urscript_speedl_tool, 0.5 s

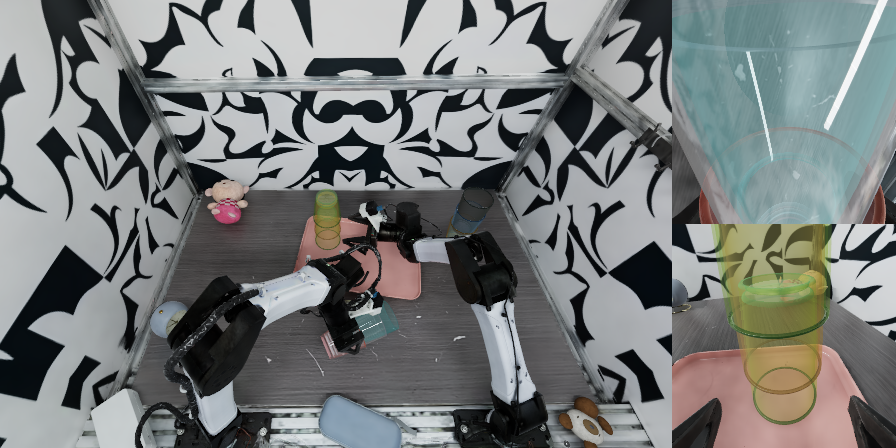R 44 726 560, -97 14 19, 20 1 98, 89. L 34 764 246, 31 92 -24, 34 -34 -88, 80. Camera 802, 0 78 62, 100 0 0

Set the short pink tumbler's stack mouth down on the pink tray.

speedl(in_tool([0.012, -0.005, -0.014, -0.01, 0.00, -0.07]), a=5) # right
rq_move(0) # right
speedl(in_tool([0.004, 0.003, -0.011, 0.00, 0.08, 0.00]), a=5) # left
rq_move(144) # left
